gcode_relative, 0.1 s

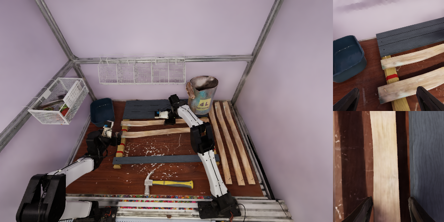R 532 -63 51, 21 49 -85, 97 -3 22, 49. L 408 248 139, 90 -19 -38, -26 -96 -12, 81. Camera -85 -61 878, 65 -2 -76, -5 -100 -2

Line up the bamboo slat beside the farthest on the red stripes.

T1 G91 G1 X-0.7 Y-0.8 Z17.9 A0.1 B0.2 C-0.2 S50.0
T2 G91 G1 X3.6 Y-22.0 Z-3.2 A2.0 B2.0 C-5.5 S74.4
